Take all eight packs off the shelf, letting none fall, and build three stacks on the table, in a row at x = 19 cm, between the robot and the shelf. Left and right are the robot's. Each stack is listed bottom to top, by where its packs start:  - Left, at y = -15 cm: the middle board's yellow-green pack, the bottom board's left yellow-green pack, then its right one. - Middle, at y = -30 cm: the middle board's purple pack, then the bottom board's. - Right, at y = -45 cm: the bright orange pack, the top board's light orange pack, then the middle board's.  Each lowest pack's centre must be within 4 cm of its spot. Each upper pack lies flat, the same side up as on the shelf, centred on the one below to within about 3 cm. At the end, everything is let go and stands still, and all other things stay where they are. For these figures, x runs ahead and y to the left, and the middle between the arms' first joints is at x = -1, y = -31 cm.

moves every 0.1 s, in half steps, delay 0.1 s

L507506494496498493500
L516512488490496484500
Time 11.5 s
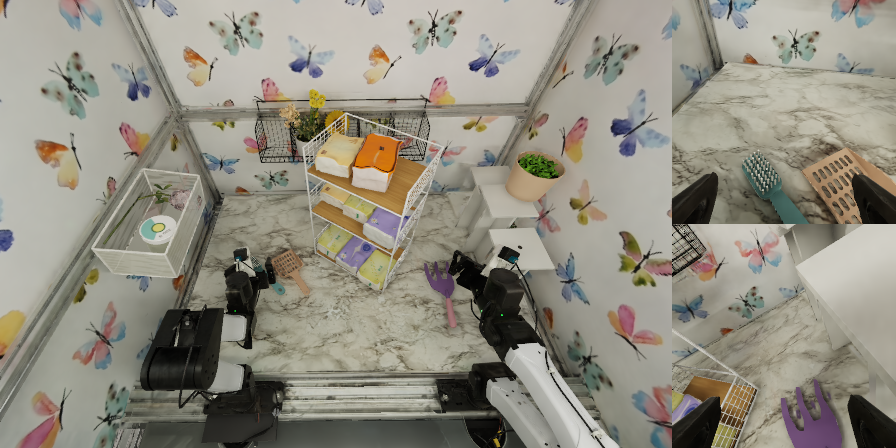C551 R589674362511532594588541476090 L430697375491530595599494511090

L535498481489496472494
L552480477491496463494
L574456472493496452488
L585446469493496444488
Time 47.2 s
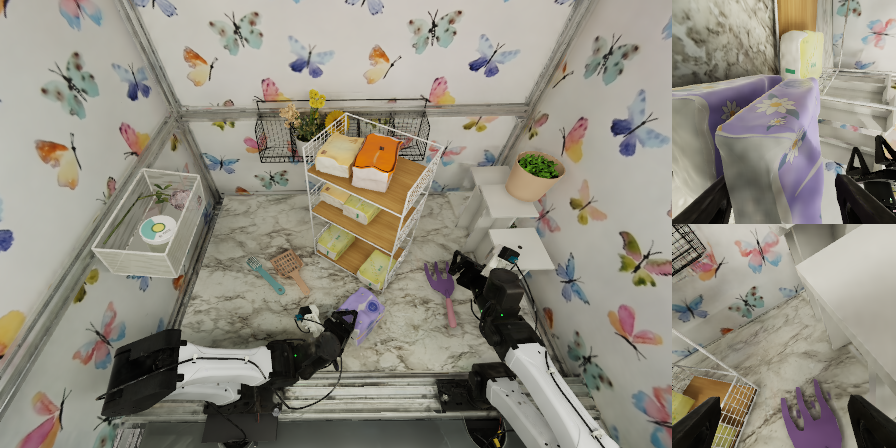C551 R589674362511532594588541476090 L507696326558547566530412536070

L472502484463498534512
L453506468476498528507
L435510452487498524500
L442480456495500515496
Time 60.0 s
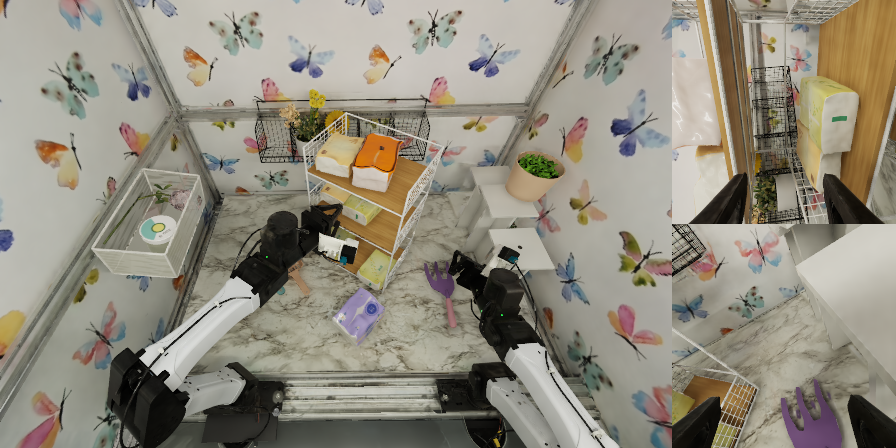C551 R589674362511532594588541476090 L499637371562516577489599488048

L554494590508496492488
L558482589510496491488
L561470584512496489488
L563470584512496489488
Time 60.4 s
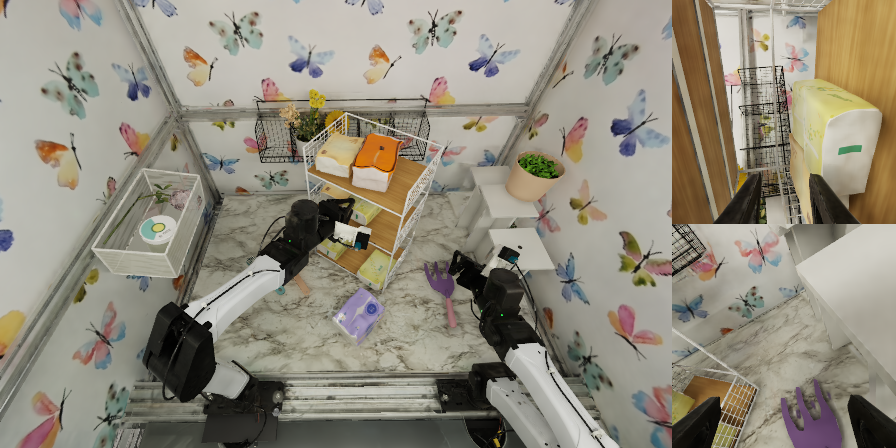C551 R589674362511532594588541476090 L508643386562517577489599487029

L555482573506496492488
L552496562501496496488
L532526529487498505490
L515552505475500514492
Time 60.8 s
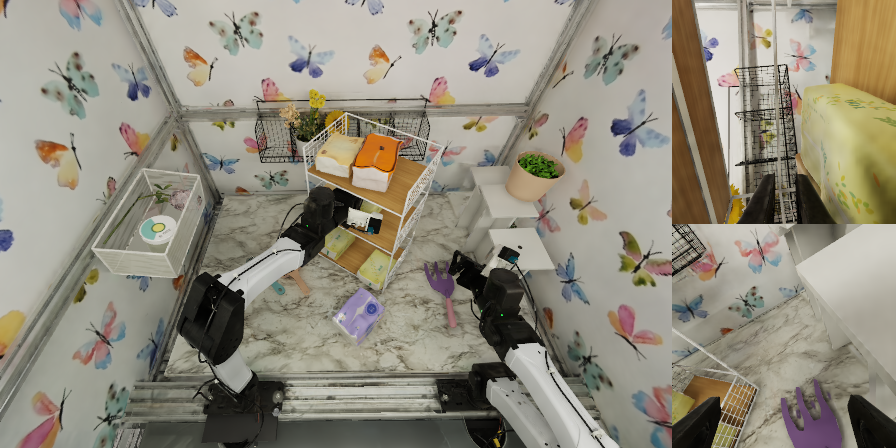C551 R589674362511532594588541476090 L516645398561516577489599488011

L498584484460500524495
L492606473452498532500
L486620468447498535500
L480648461438498544500
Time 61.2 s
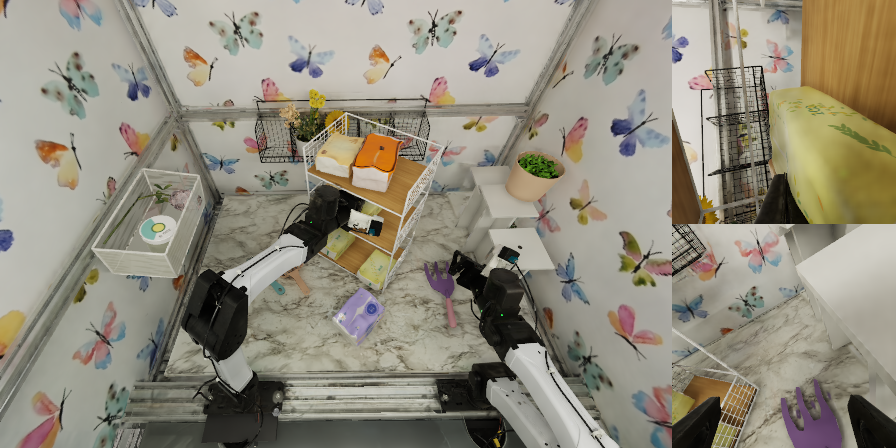C551 R589674362511532594588541476090 L516651397560528575483596478000

L475674457432498549500
L472704451423498556500
L469722450421498558500
L468738444417496559500
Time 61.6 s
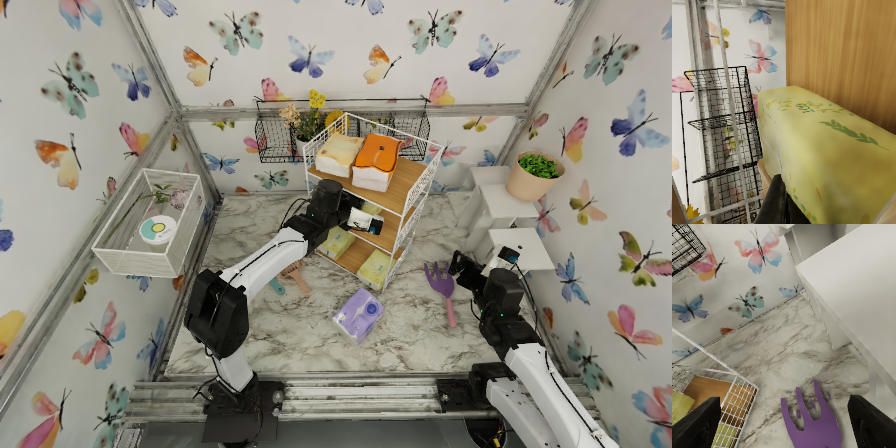C551 R589674362511532594588541476090 L515653397557539572476592469000

L469740446421496556500
L470742445424498553500
L461744433428498552500
L455744422430498550500
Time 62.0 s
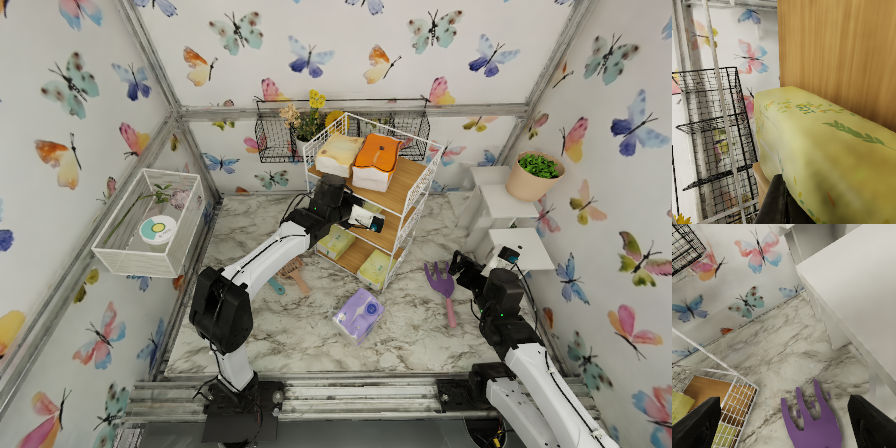C551 R589674362511532594588541476090 L516653398556544570473590465000

L445740406430498550500
L434732388430498550500
L422732371424498553500
L410736357418498555500
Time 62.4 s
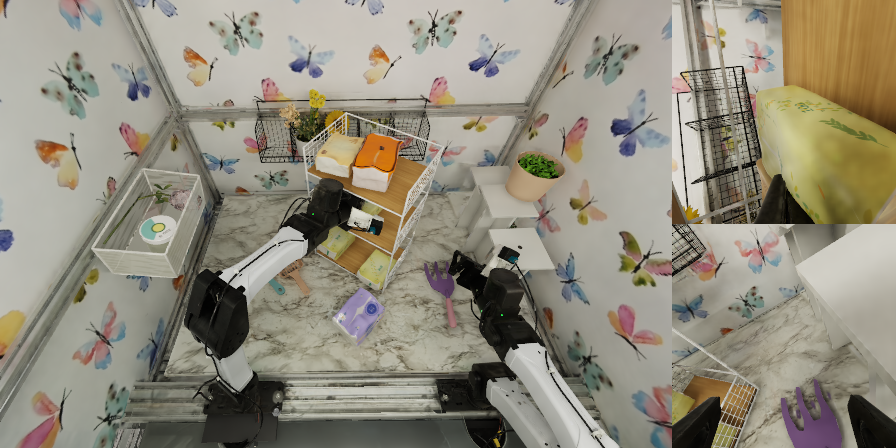C551 R589674362511532594588541476090 L514652395557538573476592470000

L407740352413498558500
L406744350411498558500
L413738360413498558500
L419736369413498558500
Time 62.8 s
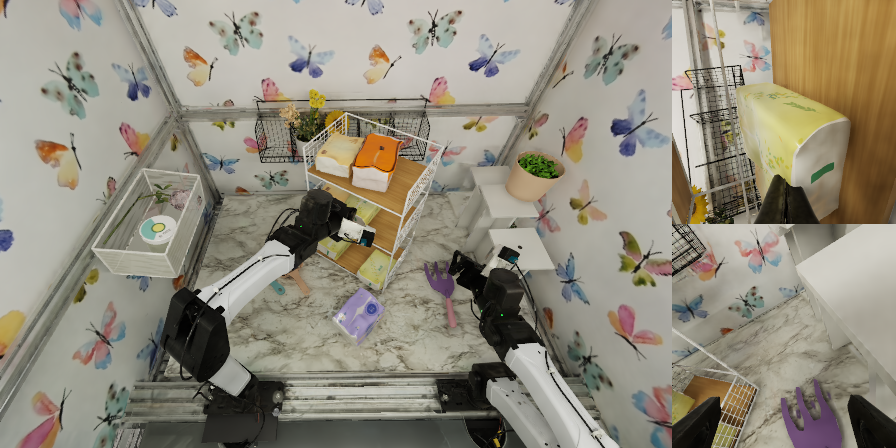C551 R589674362511532594588541476090 L507653385556540572475592469000

L441708399422498552500
L458680426433498545500
L470640443447500535500
L480602458459500526500
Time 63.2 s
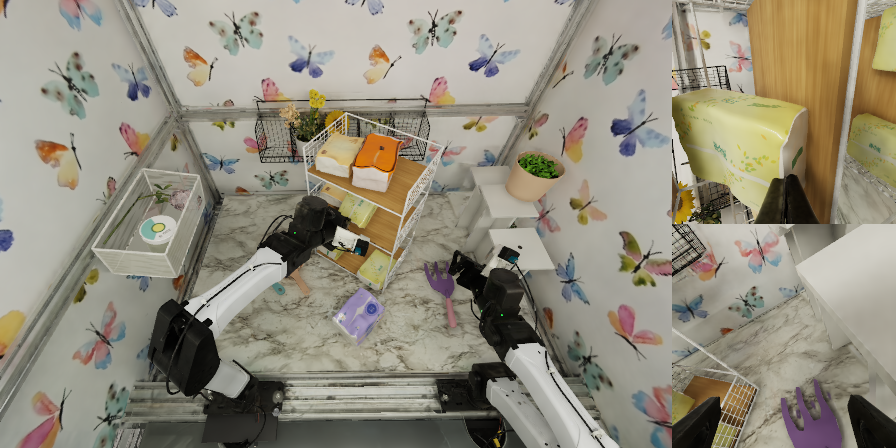C551 R589674362511532594588541476090 L504658381554548569470588462000

L492536475479500513500
L509434502511500493500
L519378518529500483500
L524346525538500477500
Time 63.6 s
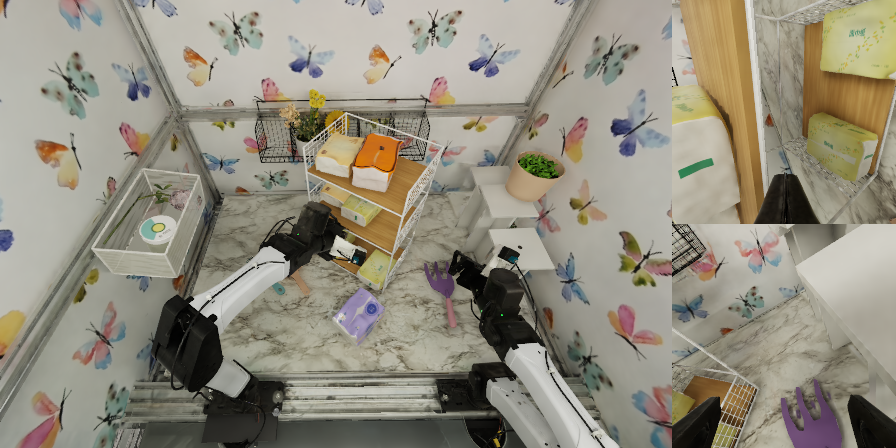C551 R589674362511532594588541476090 L502666378550560562464580452000

L524348523538500477500
L521360520536500477500
L508404500525500484507
L496440484514500490507
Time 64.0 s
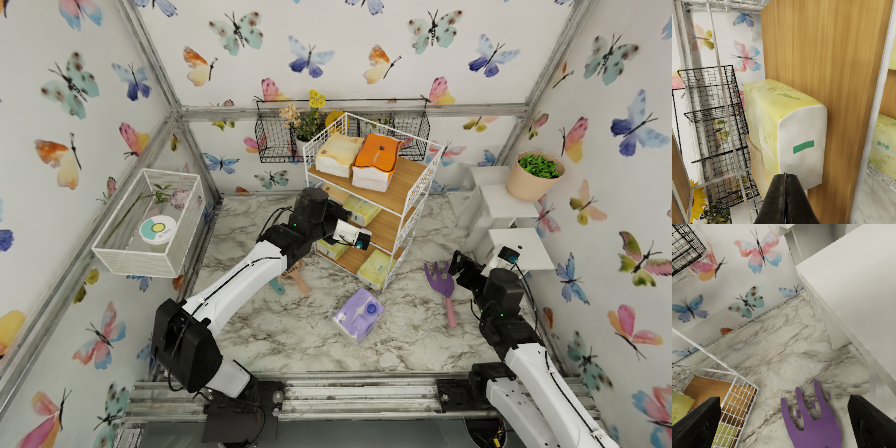C551 R589674362511532594588541476090 L506649382555545570472589465000

L470464454507498496517
L450480428502498500514
L441484415501498498521
L439480418505498497515
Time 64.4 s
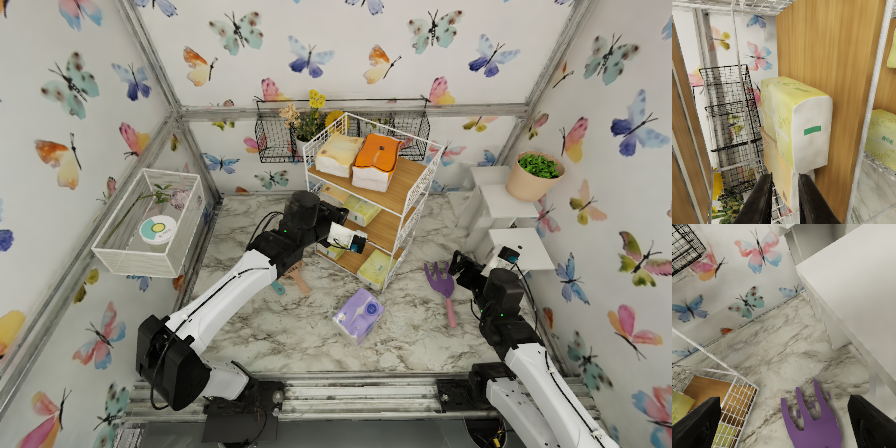C551 R589674362511532594588541476090 L501645376556540572475592469020

L460492446509498494526
L479508472511498493519
L498542500507498496534
L507564513505498497525
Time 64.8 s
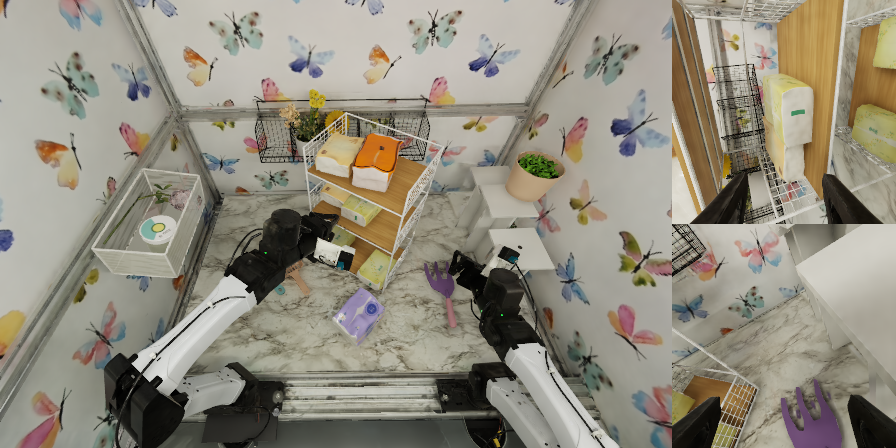C551 R589674362511532594588541476090 L495645367557536574477593472056

L507558513501498498521
L507548511500498500510
L504518509502498500505
L501500506
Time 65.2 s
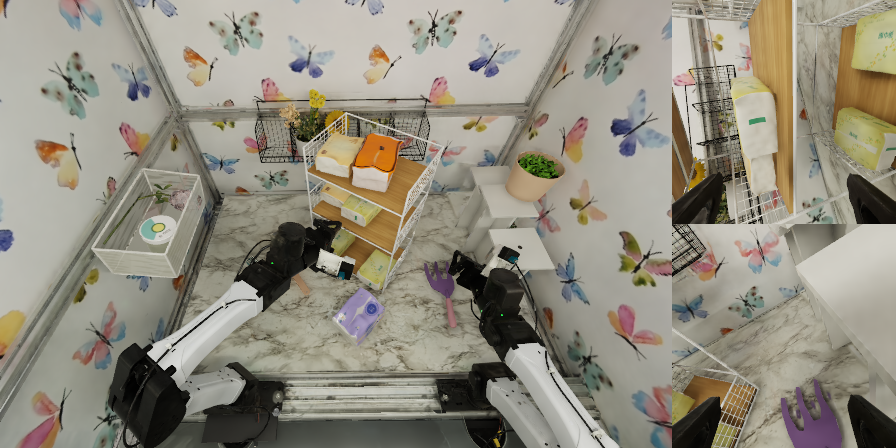C551 R589674362511532594588541476090 L496658368557538573476592470083

L501492506
L501494504
L501498504
hold
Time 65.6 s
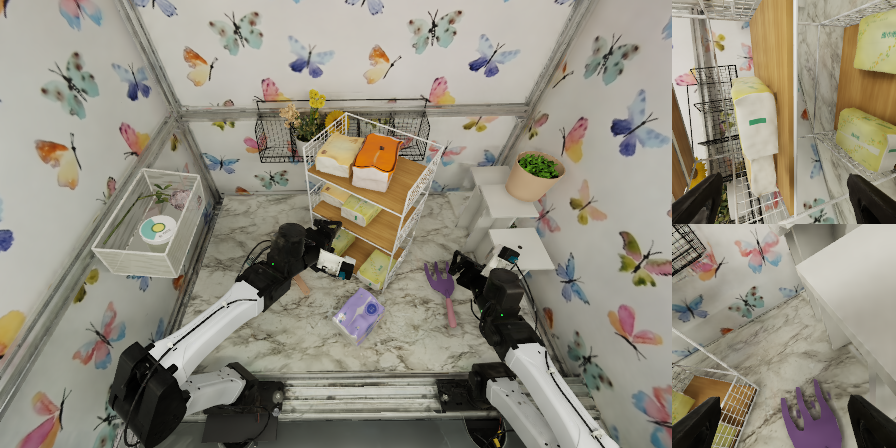C551 R589674362511532594588541476090 L496657368557537573477593471083

hold
hold
hold
hold
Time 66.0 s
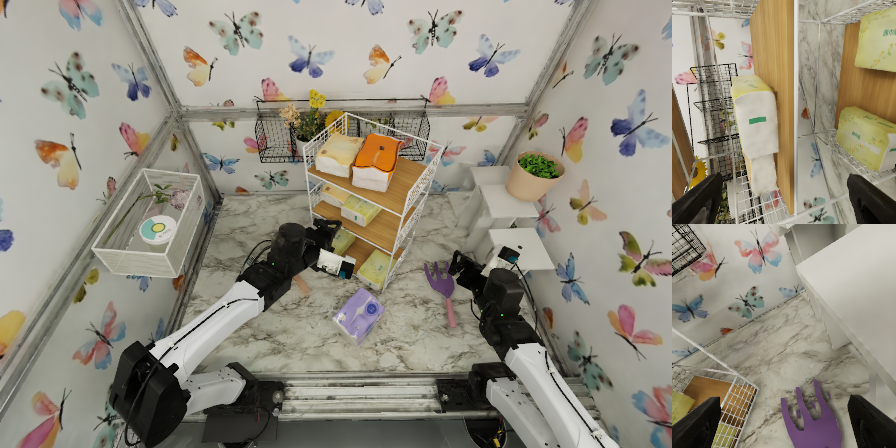C551 R589674362511532594588541476090 L496657368556537574477593471083

hold
hold
L502490501491496480500
L506484501480490460500
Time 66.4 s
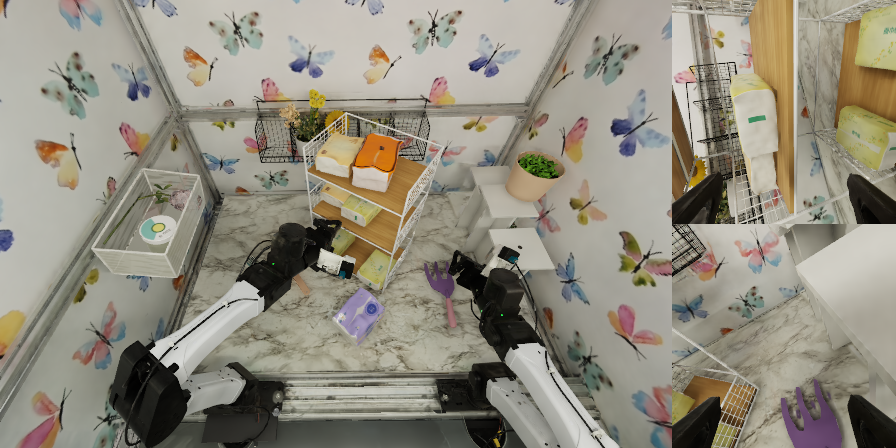C551 R589674362511532594588541476090 L496657369556537574477593471083

L511480502462484429500
L513482501449480405500
L511484504436478388500
L510482506427478378500
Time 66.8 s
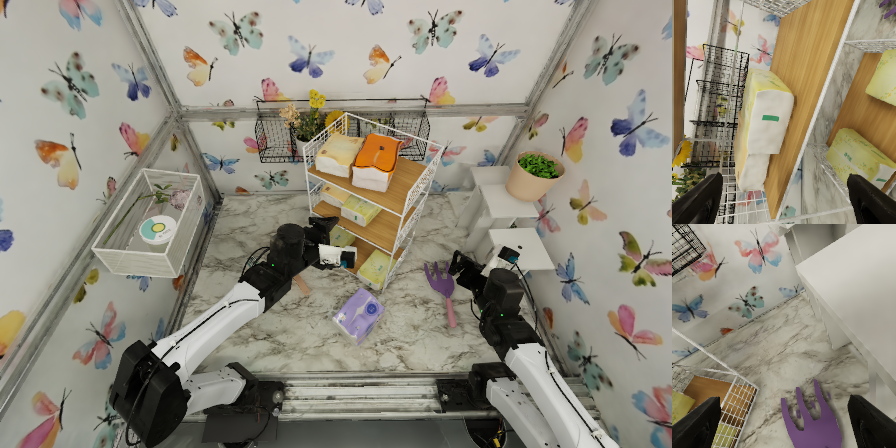C551 R589674362511532594588541476090 L497655369560530574516586452083

L508480508424480372500
L508480506424482372500
L506482509426488380505
L507482511432492387505
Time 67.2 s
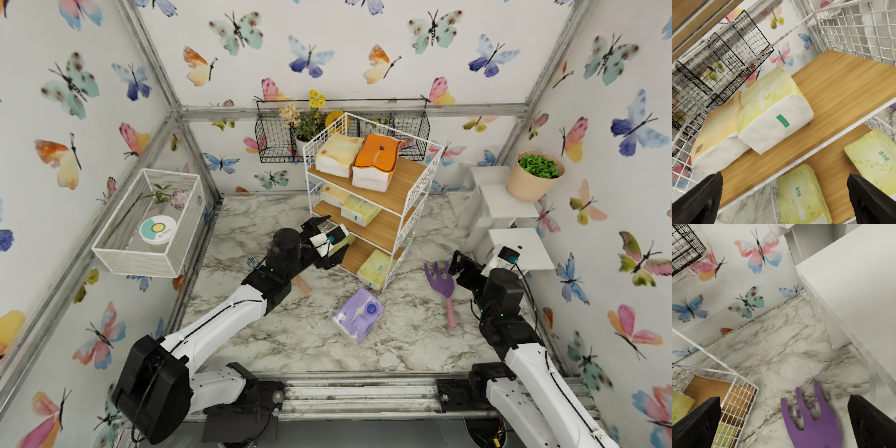C551 R589674362511532594588541476090 L498654371565519573563541433086

L518488531449496416500
L532496546465498440500
L534502547480500470500
L530492540494502485500
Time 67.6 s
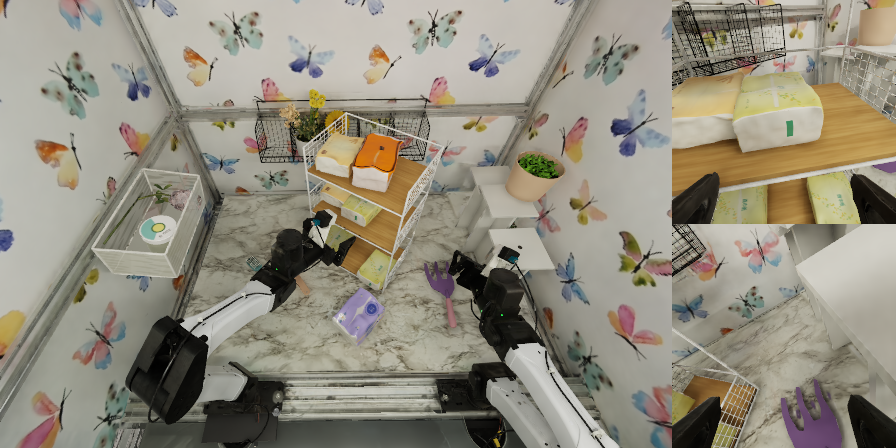C551 R589674362511532594588541476090 L502659377567517572573501431088

L517470521504502491500
L511466510508502492500
L507472502507502494500
L507476502505502497500
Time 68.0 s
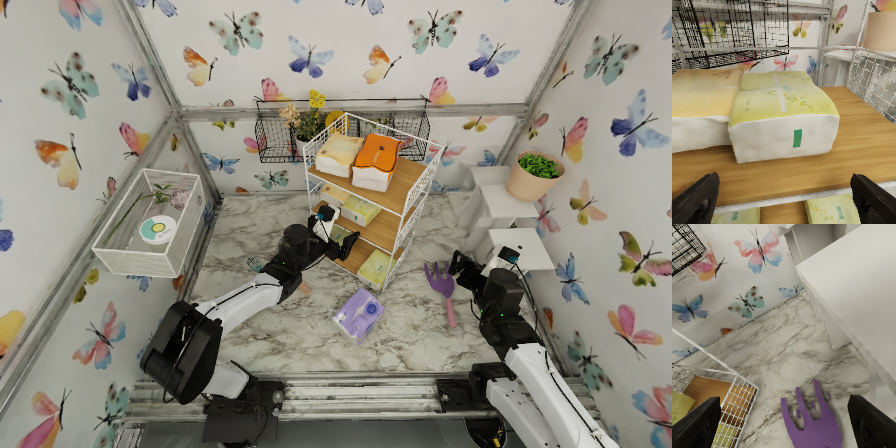C551 R589674362511532594588541476090 L503658380568514572573499432088

L505480503
L505480503
L504484501
L504492499
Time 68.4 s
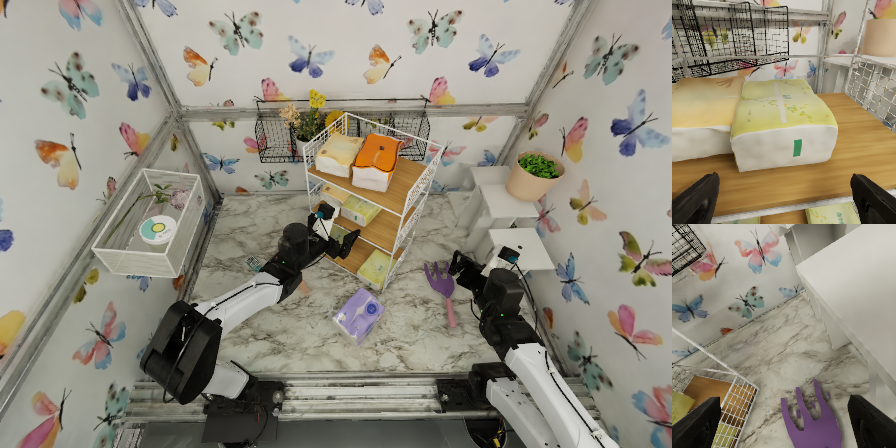C551 R589674362511532594588541476090 L504655380568512572573500432088

hold
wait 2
L508500508
L516500517
L521502528500498500500
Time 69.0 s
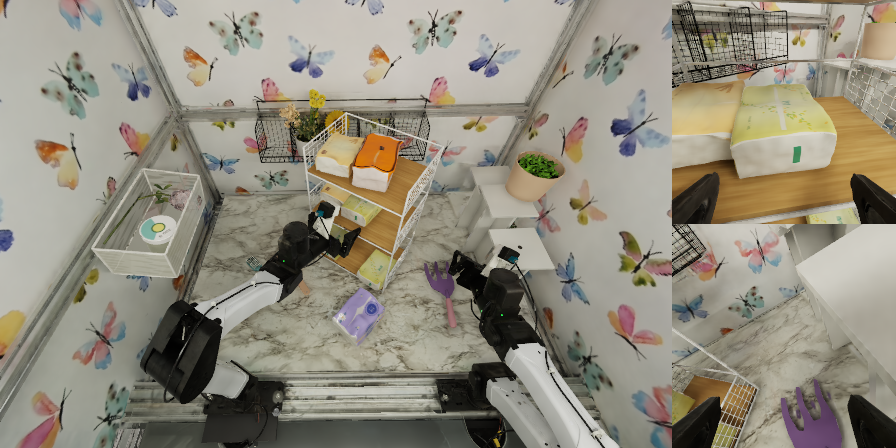C551 R589674362511532594588541476090 L505655381568512572573500431088

L522504532500494500500
L521504526500488500500
L519500520500482500500
L517496519502480500500
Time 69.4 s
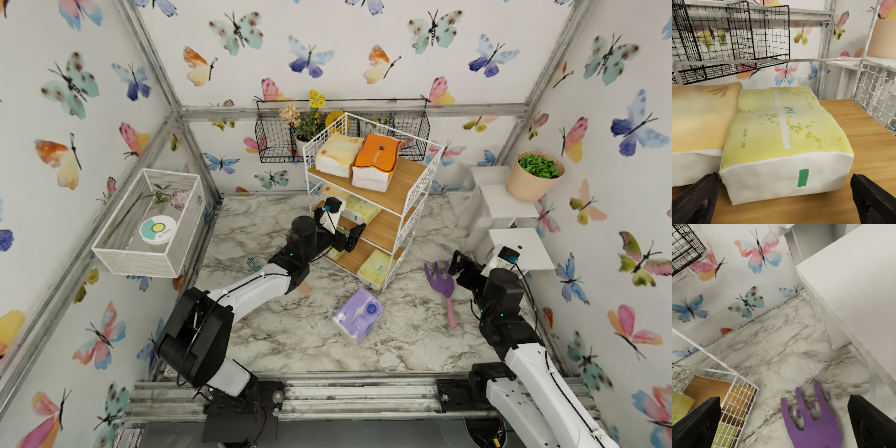C551 R589674362511532594588541476090 L508656385567513573574500432088

L511496522502478500500
L509500522500482500500
L513502520500486498500
L507502513500490498494
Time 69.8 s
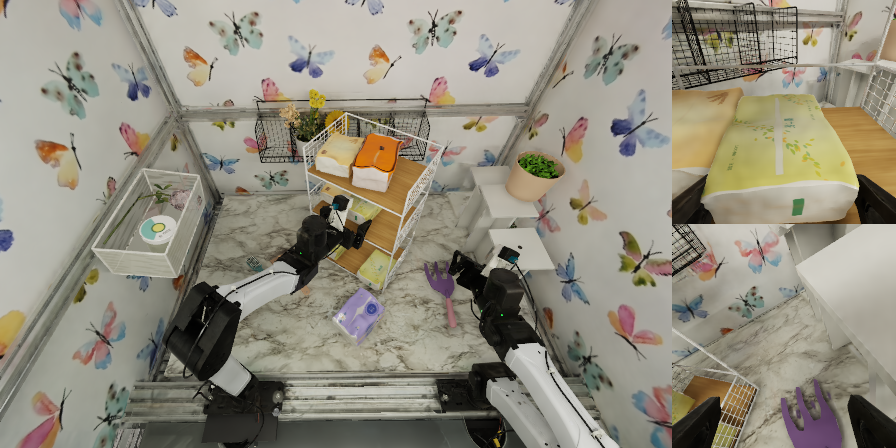C551 R589674362511532594588541476090 L511655388562513577578500438088

L504504507500492500494
L500502502500496500488
L502502500500498500488
L504502499500498500488
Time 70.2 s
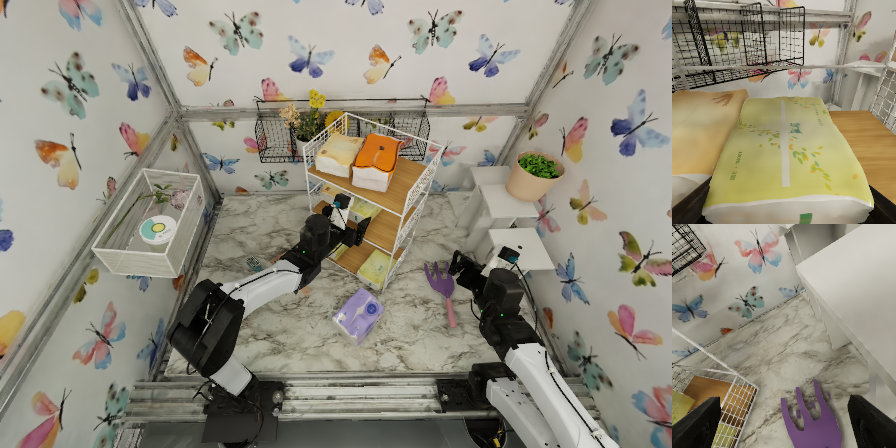C551 R589674362511532594588541476090 L512655389559513579580500440075

L504502499500498500488
L504502499500498500488
L502502500500500500488
L502502500500500500494
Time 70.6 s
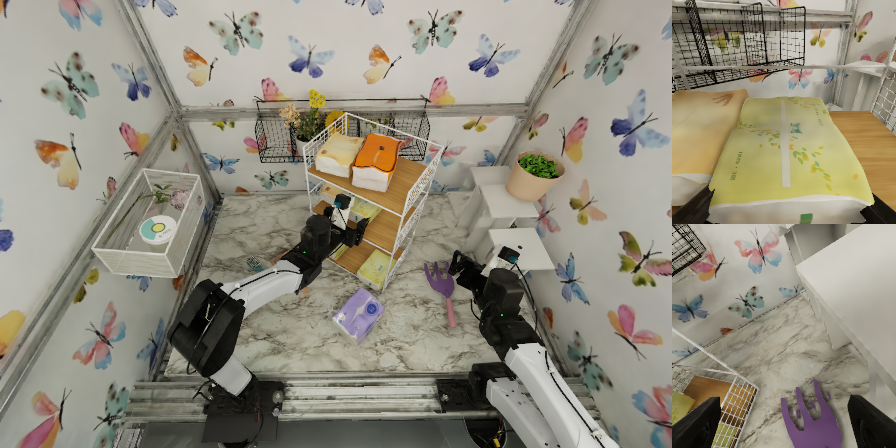C551 R589674362511532594588541476090 L512655389559512580581500441071

L502502500500500500494
L502502500500500500494
L502502500500500500504
L495510487496502501500
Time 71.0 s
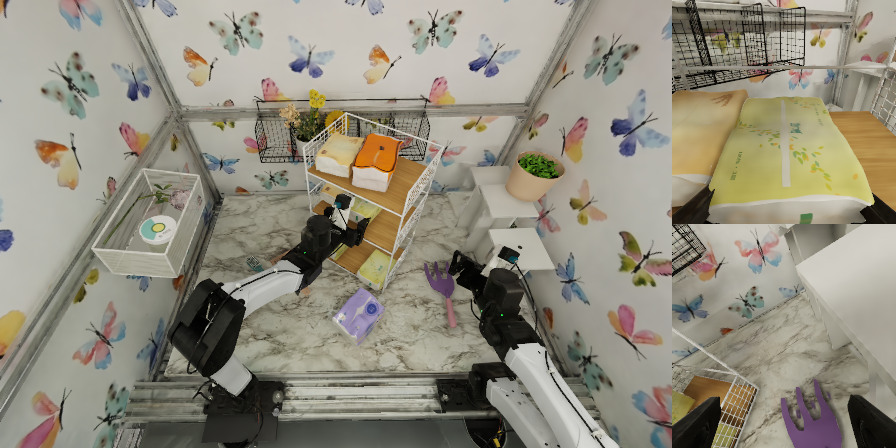C551 R589674362511532594588541476090 L512655389559512580581500441071

L490518476
L479518454
L468516434495500503500
L461508425495500503500
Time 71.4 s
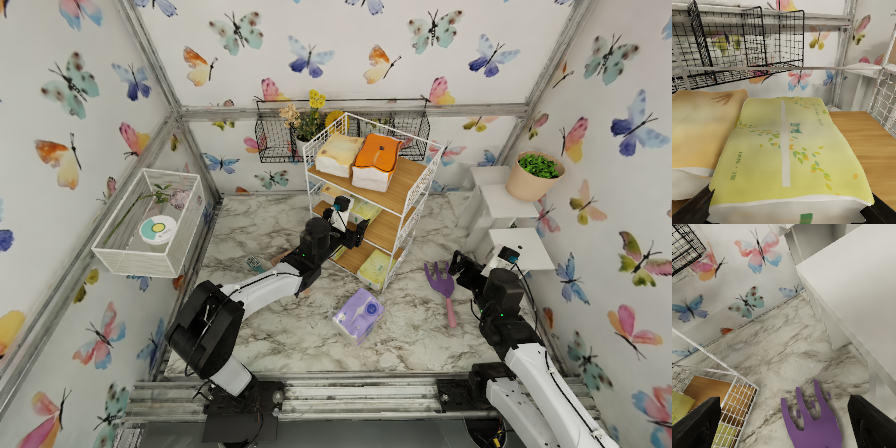C551 R589674362511532594588541476090 L511655387559511580580500440071

L460498429497500503500
L463496447
L468496460
L476496477
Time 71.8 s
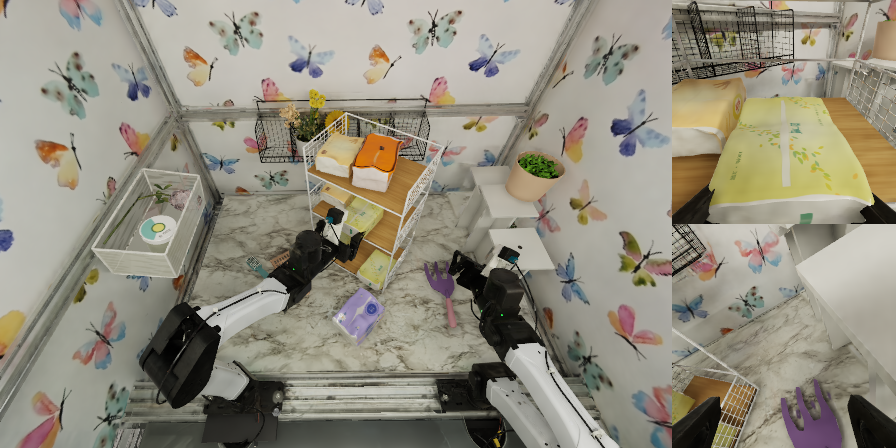C551 R589674362511532594588541476090 L507655376561513579579500439071

L482496486
L483496490
L484496492
L484496492
L484496492
